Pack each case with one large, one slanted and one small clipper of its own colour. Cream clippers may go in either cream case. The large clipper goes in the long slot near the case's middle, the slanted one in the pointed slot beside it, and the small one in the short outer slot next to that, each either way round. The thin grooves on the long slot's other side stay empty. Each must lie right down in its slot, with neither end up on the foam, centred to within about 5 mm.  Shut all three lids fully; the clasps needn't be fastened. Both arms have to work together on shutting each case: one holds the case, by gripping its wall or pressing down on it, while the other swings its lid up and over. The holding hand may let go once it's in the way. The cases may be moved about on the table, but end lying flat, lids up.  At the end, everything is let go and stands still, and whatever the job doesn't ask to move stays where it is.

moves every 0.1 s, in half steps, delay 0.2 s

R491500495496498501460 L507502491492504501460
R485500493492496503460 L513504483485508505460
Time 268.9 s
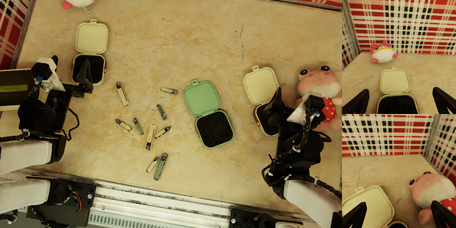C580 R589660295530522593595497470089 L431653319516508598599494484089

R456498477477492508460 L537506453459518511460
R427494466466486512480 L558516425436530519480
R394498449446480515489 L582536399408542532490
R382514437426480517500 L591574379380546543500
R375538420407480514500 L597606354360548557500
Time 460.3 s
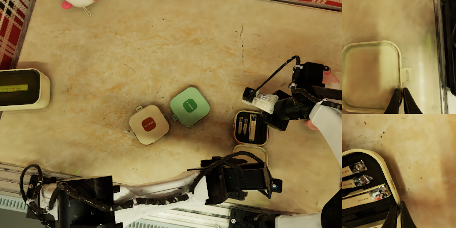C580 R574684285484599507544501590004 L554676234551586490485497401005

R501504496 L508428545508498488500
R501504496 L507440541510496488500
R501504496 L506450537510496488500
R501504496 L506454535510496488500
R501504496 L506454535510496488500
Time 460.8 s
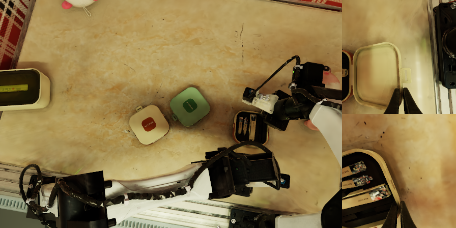C580 R574684285484599507544501590004 L554670237550586486483494402005

R501504496 L506454535510494488500
R501504496 L507458531510494488500
R501504496 L507468527509494490500
R501504496 L507484517507496495500
R501504496 L505502503
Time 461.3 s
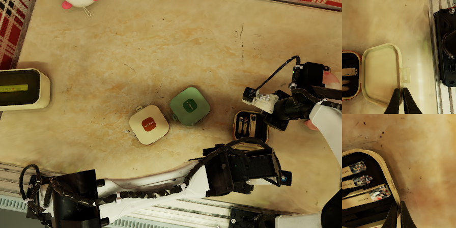C580 R574684285484599507544501590004 L555665240553584488484497401004

R501504496 L503516491
R501504496 L502518489
R501504496 L502518489
R503504495 L502518489
R503504495 L500518490
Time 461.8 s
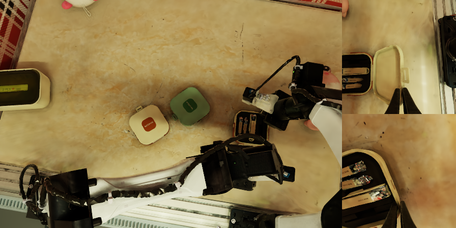C580 R574684285484598507544501590004 L555662243555583492486500401003

R501504496 L500518490
R501504496 L499518492
R501504496 L499518494
R501504496 L497518496
R501504496 L497518496
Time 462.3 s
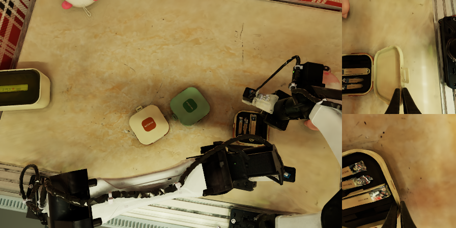C580 R574684285484598507543500590004 L556661243556583493486501401003

R501504496 L495514497
R501504496 L496510499
R501504496 L496506503
R501504496 L496504503512500500540
R501504496 L496504503524500498540
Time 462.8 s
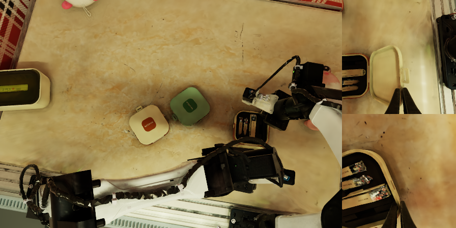C580 R574684285484598507543500590004 L556663241555583491484500401003

R501504496 L497508496540500495525
R501504496 L502502487553502491500
R501504496 L515494481555504487500
R501504496 L526480487550504483500
R501504496 L539456524535502482500
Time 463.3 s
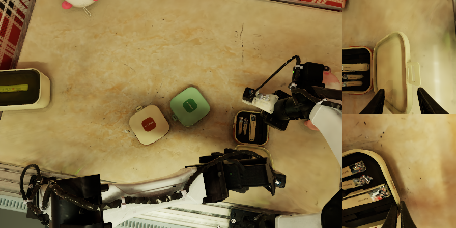C580 R574684285484598507543500590004 L554673242553585509485519403046

R501504496 L539448552524500484500
R501504496 L531438564514500489500
R501504496 L526424569509500492500
R501504496 L522416569505500493500
R501504496 L515420566
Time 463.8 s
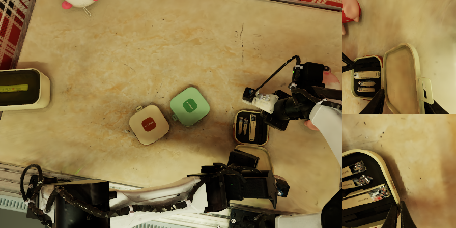C580 R574684285484598507543500590004 L558672245557579522484537408046

R501504496 L508444559
R501504496 L503466550501506504500
R501504496 L499480533499508506500
R501504496 L499484518497508505500
R501504496 L499484506496508503500
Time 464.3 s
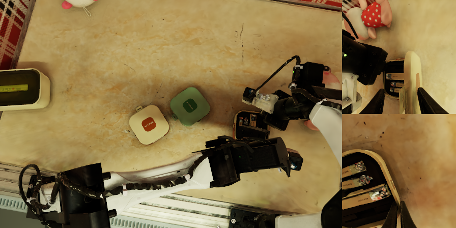C580 R574684285484598507543500590004 L563661263560575528489542410046

R501502496 L500482500496506501500
R501492496 L501480496496506501500
R501482496 L501480494496506501500
R502460498498500498514 L501478496494506499500
R502436498498500498511 L502478498492504499500
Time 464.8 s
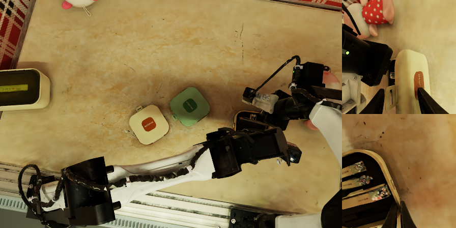C580 R574684285484598507543500590004 L563662266559576528487543410046

R507432503500500498508 L503478504492504499508
R513434516 L503478508492504499508
R531440539506500497500 L503484516490504500511
R551444562508500497500 L504488524486504500507
R570448589508498497500 L505496530484504501506
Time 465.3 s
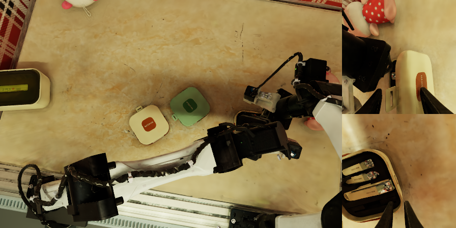C580 R574680285483599503544504590014 L563663269559577526487541410054

R576464590 L505504532482506501500
R568470578500494498500 L503512528480506501500
R560468567498492498500 L504516524476508502500
R537468538498492498500 L505522517474508502500
R521472517498492498500 L504524513474508502500
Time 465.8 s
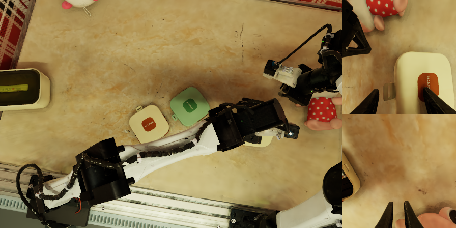C580 R587675303484598508546500589014 L564668279558579522488535407061

R505478495496492499500 L503526504472508503500
R504478497498494498500 L501526496472508503500
R505480503502494498500 L502522489474508502500
R505482505504496497500 L501516484476508500500
R505482507504496497500 L499510480480506501500
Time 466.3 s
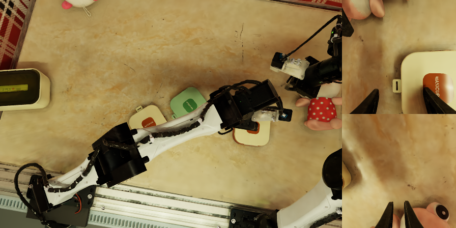C580 R591673305484598505545503589014 L565677286556582512488523404061

R505480507504496497500 L496516476484506503500
R505482507 L494514477487504504500
R503488506 L494514477487504504500
R502494500 L494514477489504504500
R502496498 L494514477489504506500
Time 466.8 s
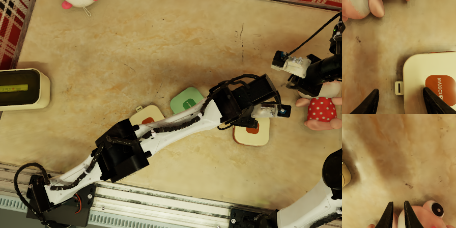C580 R591672306484598506544501590014 L566678286558581508487519403061

R502496500 L494514477489504506500
R502496502 L494514477489504506500
R502496502 L492514479489502506500
L489512482491502508500
L487512486493502507500
